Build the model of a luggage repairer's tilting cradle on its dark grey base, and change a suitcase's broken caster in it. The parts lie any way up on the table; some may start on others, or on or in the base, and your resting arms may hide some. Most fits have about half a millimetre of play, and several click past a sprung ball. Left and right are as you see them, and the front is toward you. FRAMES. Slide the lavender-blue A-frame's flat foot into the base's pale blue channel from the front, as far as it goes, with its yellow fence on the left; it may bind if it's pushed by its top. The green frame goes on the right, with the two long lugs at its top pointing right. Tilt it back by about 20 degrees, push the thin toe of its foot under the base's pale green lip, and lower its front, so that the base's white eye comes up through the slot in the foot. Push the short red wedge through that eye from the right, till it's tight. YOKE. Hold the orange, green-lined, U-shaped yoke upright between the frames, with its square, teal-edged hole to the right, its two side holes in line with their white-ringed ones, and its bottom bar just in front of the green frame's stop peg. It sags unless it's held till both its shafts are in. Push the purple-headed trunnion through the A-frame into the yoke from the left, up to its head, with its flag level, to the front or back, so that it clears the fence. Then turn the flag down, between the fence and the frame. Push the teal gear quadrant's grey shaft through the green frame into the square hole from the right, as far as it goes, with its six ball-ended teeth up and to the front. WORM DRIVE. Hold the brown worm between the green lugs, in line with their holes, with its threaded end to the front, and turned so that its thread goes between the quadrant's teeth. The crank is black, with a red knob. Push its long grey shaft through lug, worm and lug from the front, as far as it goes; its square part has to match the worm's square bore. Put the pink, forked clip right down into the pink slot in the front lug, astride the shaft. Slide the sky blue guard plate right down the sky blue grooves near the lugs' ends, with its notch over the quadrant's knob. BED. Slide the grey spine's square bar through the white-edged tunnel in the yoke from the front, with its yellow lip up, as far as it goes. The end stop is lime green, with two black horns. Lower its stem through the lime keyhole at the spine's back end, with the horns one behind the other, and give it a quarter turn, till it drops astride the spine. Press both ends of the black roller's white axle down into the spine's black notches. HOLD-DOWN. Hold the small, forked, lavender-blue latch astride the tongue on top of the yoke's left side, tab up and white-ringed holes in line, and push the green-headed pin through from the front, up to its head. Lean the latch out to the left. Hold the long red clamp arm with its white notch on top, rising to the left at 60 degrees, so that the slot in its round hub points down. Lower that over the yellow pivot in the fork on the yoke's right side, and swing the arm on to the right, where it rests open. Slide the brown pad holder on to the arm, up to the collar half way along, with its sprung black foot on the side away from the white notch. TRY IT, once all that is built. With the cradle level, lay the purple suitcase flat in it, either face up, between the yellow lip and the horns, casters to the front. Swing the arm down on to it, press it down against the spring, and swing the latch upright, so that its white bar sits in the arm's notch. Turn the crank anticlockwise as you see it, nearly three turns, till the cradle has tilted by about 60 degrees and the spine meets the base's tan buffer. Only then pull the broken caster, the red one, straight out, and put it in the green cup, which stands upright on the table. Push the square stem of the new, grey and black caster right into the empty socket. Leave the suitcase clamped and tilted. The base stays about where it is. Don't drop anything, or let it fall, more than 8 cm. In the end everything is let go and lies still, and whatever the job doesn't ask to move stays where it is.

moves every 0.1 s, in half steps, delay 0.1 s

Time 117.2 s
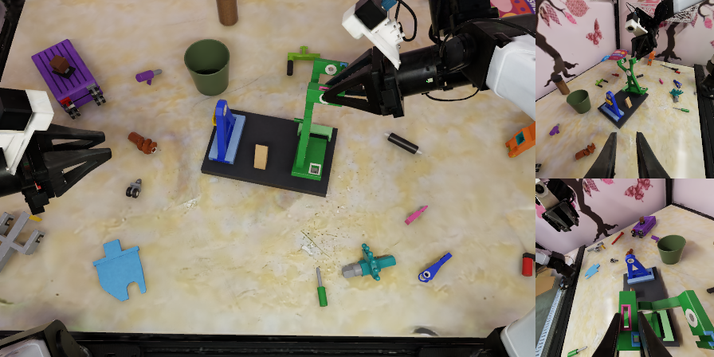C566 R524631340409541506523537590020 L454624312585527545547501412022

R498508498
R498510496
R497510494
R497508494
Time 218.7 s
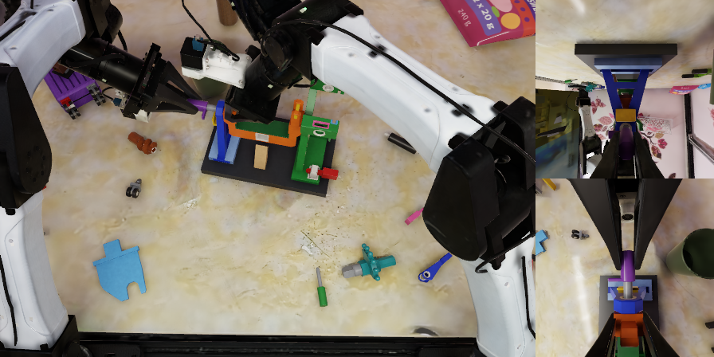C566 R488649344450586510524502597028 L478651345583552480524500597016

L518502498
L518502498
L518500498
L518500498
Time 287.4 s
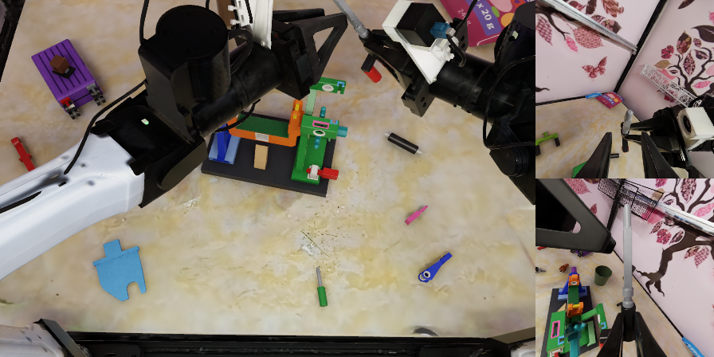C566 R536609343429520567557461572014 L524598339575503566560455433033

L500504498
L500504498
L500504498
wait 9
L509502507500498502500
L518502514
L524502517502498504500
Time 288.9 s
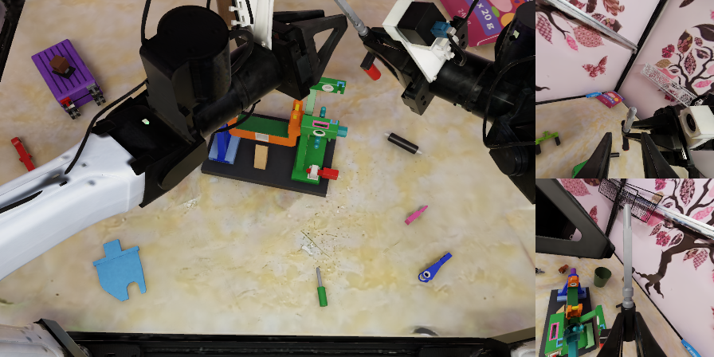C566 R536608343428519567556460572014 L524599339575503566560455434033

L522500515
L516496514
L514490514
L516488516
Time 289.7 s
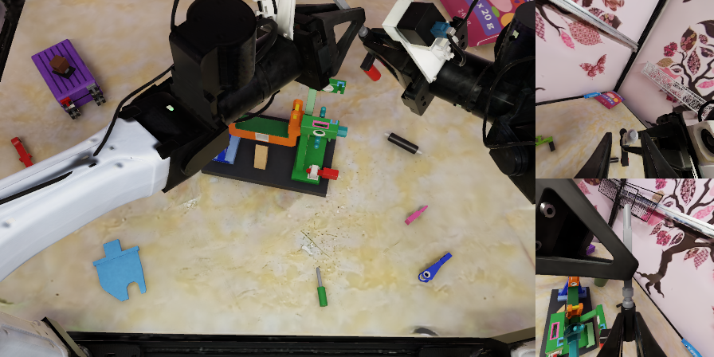C566 R536608343428520567556460572014 L530600343575504565560455434033

L505494505
L503492506
L503492506
L503492506
L502492504
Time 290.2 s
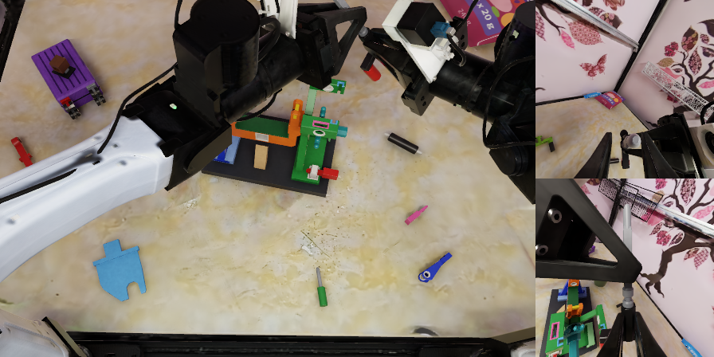C566 R536608343428520567556460572014 L530600343575504566560455434033

L502496504
hold
hold
L500502500500500500467
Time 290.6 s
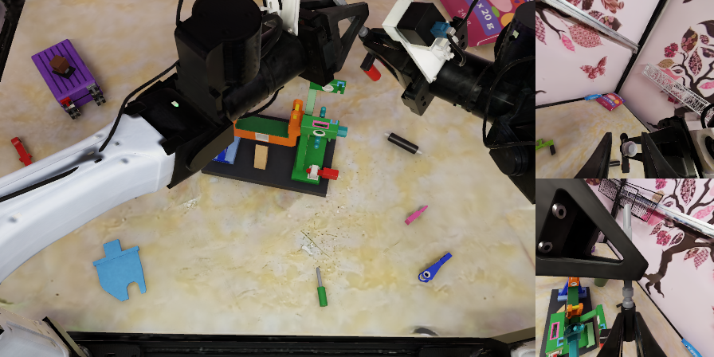C566 R536608343428520567556460572014 L531599344575504566561457434033

L500500500500500498467
L500500498500500498487
L500500500500500498493
L500500500500500498493
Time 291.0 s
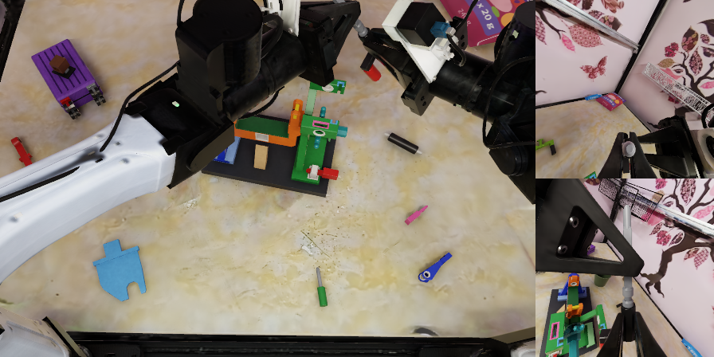C566 R536608343428520567556460572014 L531599344575504566561457434007

L500500500500500498493
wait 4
R500498500500500500514
R498500498500500500511
R500500498500500500509
R500502500
hold
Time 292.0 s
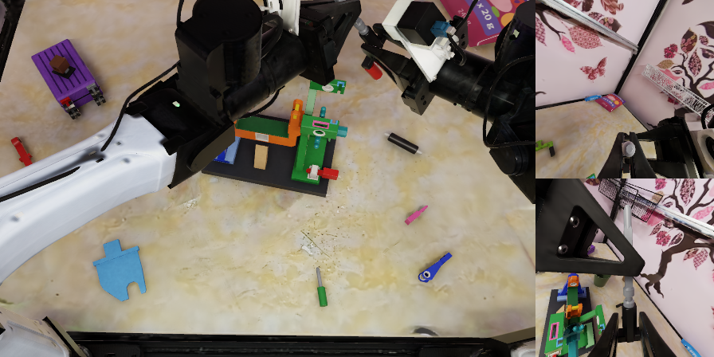C566 R536608343428519567556460572025 L531599344575503566561457433007

hold
R512500486
R521500477498498498500
R524500469
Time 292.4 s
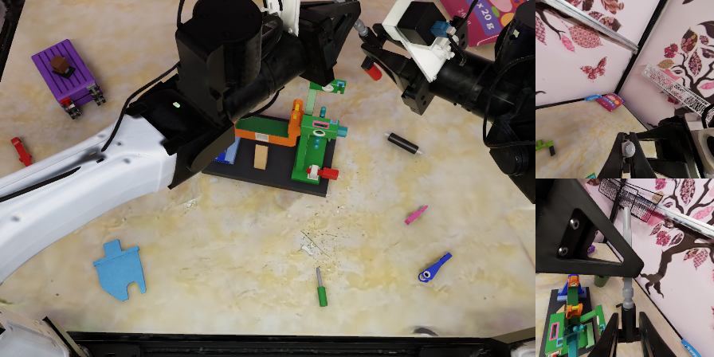C566 R536608343428519567556460572025 L531599344575503566561457434007

R521506473
R517512476
R515520478492500499500
R520522479492500499500
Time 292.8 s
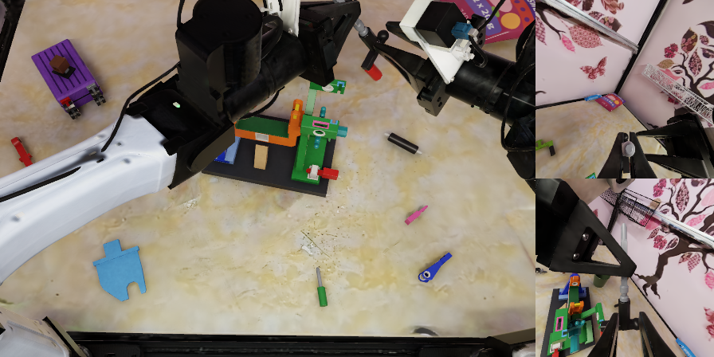C566 R539604340428518567556458572025 L531599344575503566561457434007

R520518479494502499500
R520516479
R518516480
R514518482494500501500
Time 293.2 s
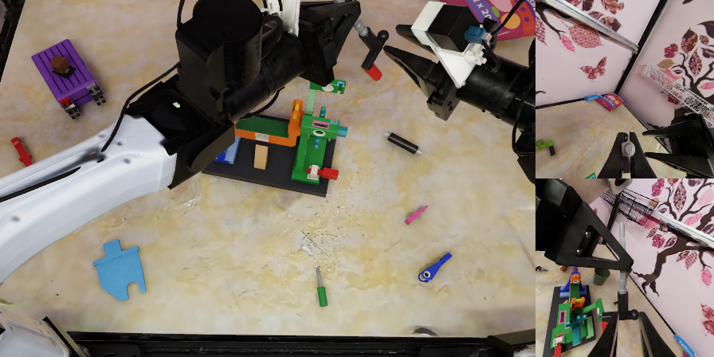C566 R542604339428518567557458571025 L531599344575503566561457434007

R508520487494500501500
R505524489494500499500
R505522491494500499500
R505520491494500499500
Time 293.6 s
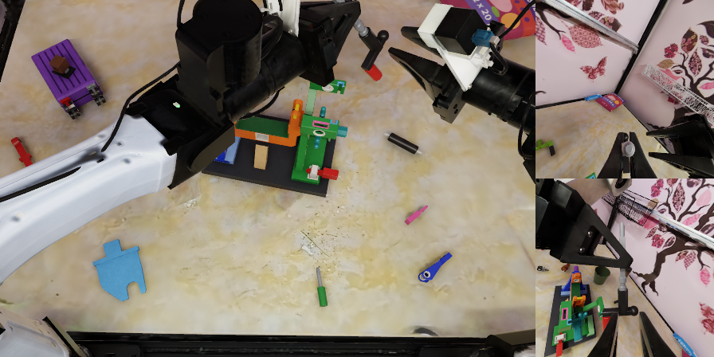C566 R543604338428518567557458571025 L531599344575503566561457434007

R505520491494500499500
R503518494
R501510496
R500504498
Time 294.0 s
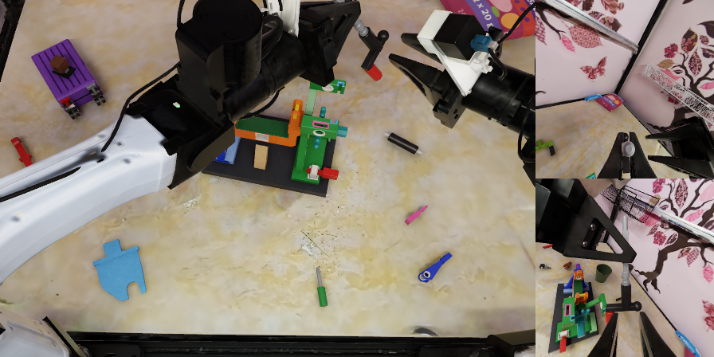C566 R543606337428519567556459572025 L531599344575503566561457434007

hold
hold
hold
L492512503482502498493
L487528508463506497493
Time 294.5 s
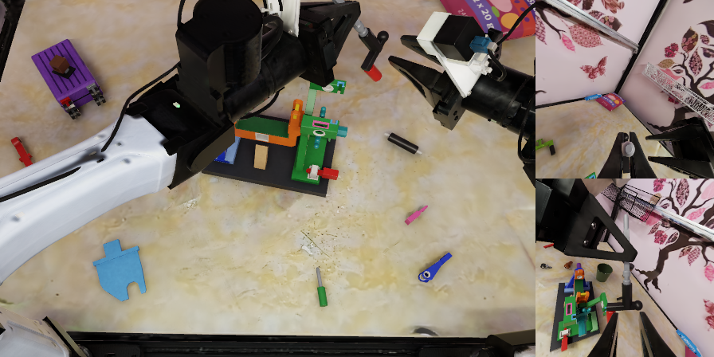C566 R543606337428520567556460572025 L531600344575504566561456434007

L475534513443506493493
L464528519428506487493
L450514521415500481493
L445512513406498476493
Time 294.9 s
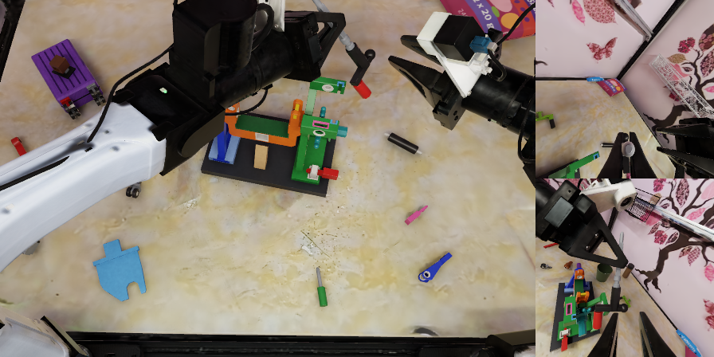C566 R543606337428520567556460572025 L526606346575520563560439448007

L440512504402496474493
L437514496400494473493
L440506490408492474493
L446500485416490476493
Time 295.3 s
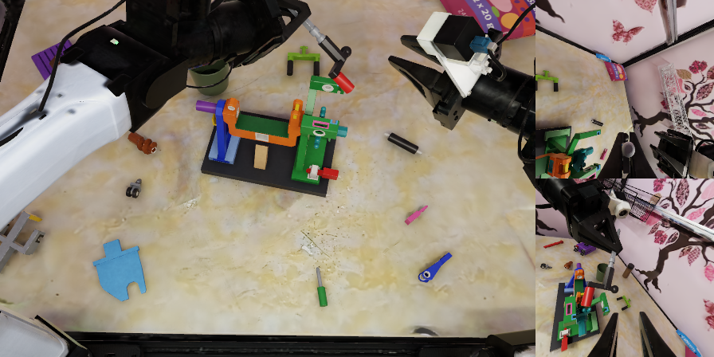C566 R543606337428520567556460572025 L516607349575537555552416485007

L457496481431492479494
L463492483441492481493
L472490487458494485493
L479484495470496488493
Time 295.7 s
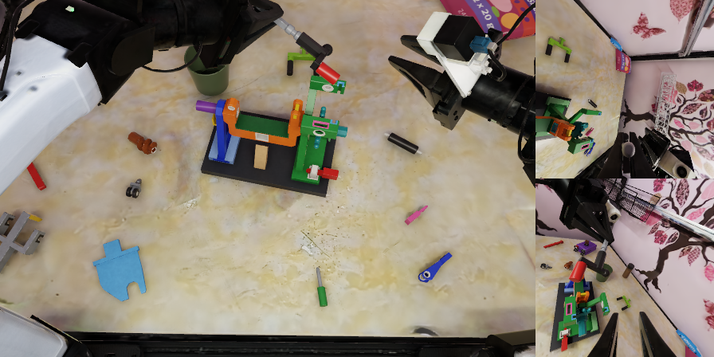C566 R543606337428520567556460572025 L508607348576546547544412516007

R496482499513504494500 L488484498483498492493
R489466495529508488500 L494486499491500493493
R478428485556514479500 L498488500495502495494
R465396476577516474500 L500488500
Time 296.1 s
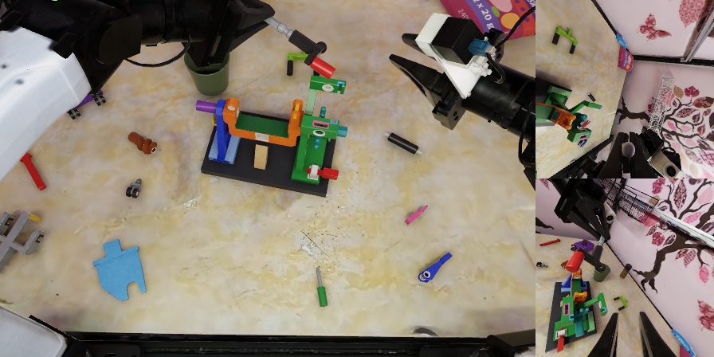C566 R542604336430518569556454569025 L506606348576548544541412525007

R453416466595518472508 L498488502
R450452460605520472508 L498488502
R446514475585518475508 L498488502
R447536493570516479500 L500492502
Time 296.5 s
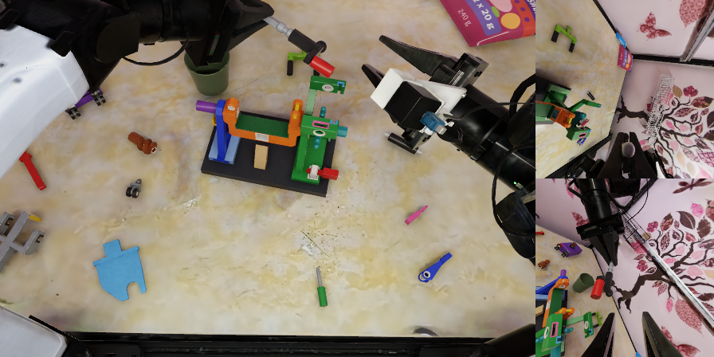C566 R531598326431499572547423544033 L506605347577547543540412526007

R453512526545514490500
R453494544528510496500
R464472549519508504500
R469456542515506506500
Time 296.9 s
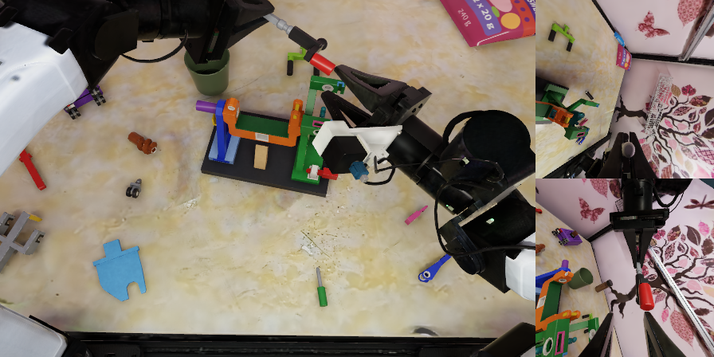C566 R522610328431496573538413531035 L506604348577547543539412526007

R481450525515504508500
R485450512515502508500
R488456504513500508500
R488460502513500508500
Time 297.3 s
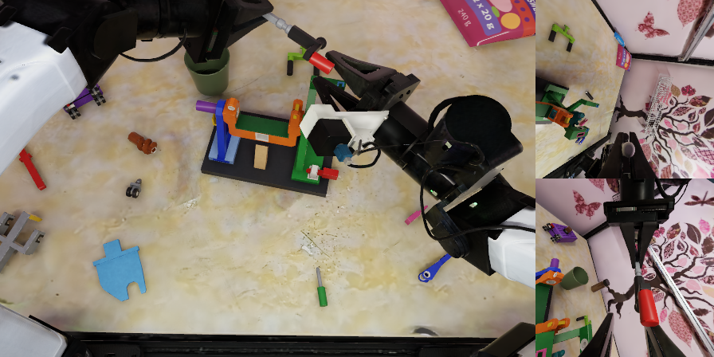C566 R520609332434495575539413529035 L506604348577547543539412526007

R488462502511500507500
R488464502511498507500
R490470501509498505500
R496484502
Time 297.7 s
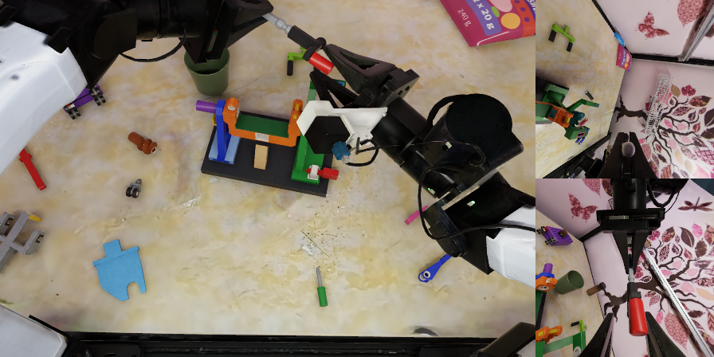C566 R519605332433491574541412526035 L506604348577547543539412526007

hold
hold
hold
hold
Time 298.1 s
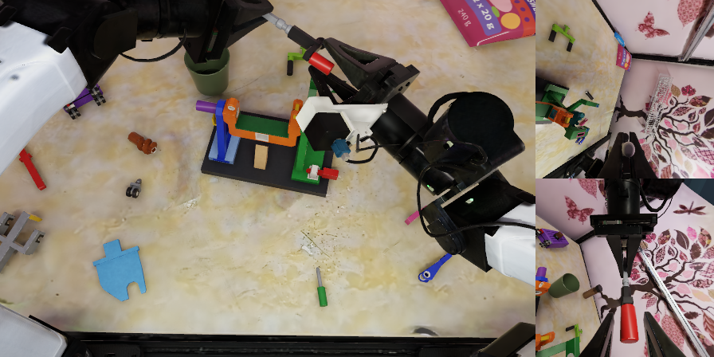C566 R519604332433488574542412524036 L506604348577547543539412526007

R491502511496500499500
R483502522
R479502527494500499500
R484510520492500497500
R488510514492500499500
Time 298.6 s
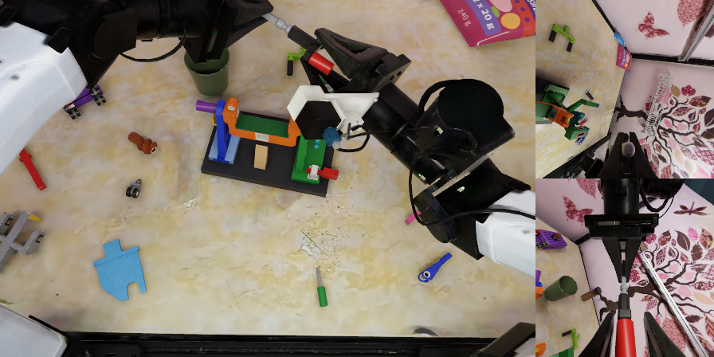C566 R516603335433488573542412524036 L506604348577547543539412526007

R487510512494502499500
R486512514494502499500
R488512516494502499500
R492506517
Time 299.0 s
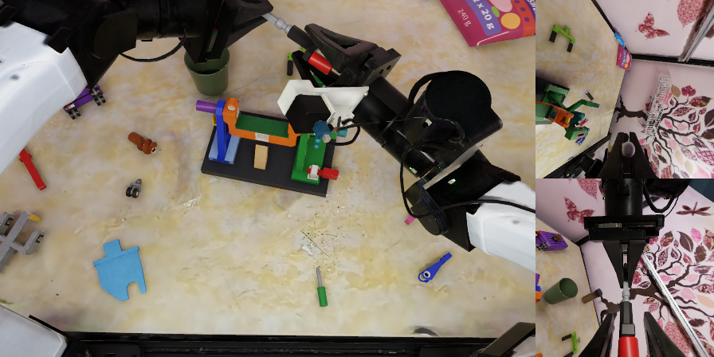C566 R513603337432489573541412525036 L506604348577547543539412526007

R494504515
R497504510
R501508506
R503508506
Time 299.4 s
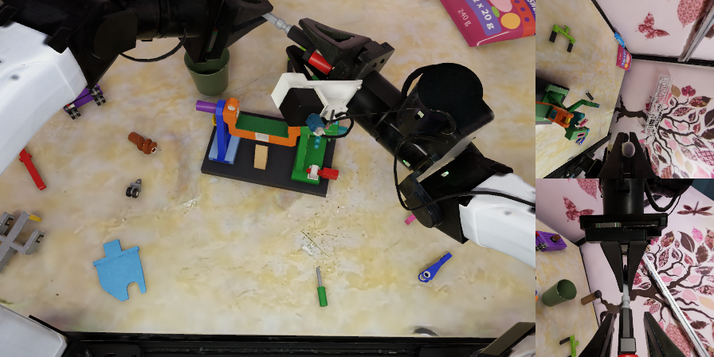C566 R512602338432489573541412525036 L506604348577547543539412526007

R503508506
R503508506
R502510504
R502510504
R500508502
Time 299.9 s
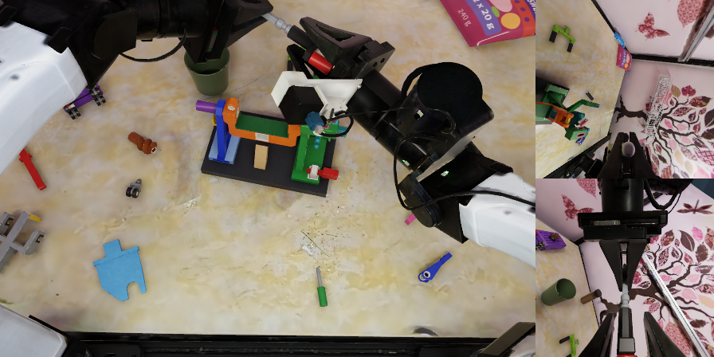C566 R512603339433490573541412525036 L506604348577547543539412526007

R500506500
hold
hold
R500500500500500500464
